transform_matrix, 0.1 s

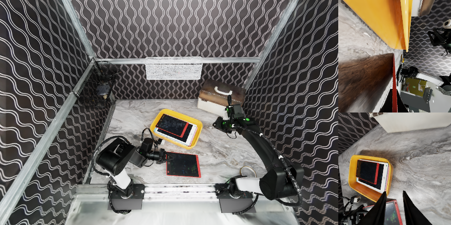R 330 -234 196, 51 22 -83, -23 -90 -38, 34. L 176 47 61, -4 -95 -31, 0 -31 95, 5. Camera -133 59 897, 63 0 -77, 0 -100 -1
right matrix: 0.829 -0.233 0.508 0.330 -0.386 -0.896 0.219 -0.234 0.404 -0.377 -0.833 0.196; gripper: 0.034
left matrix: 0.999 0.002 -0.044 0.176 -0.041 -0.310 -0.950 0.047 -0.016 0.951 -0.309 0.061; gripper: 0.005

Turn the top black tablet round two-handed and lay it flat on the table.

right gripper: 0.035
left matrix: 0.999 0.002 -0.045 0.175 -0.042 -0.310 -0.950 0.047 -0.016 0.951 -0.309 0.061; gripper: 0.000
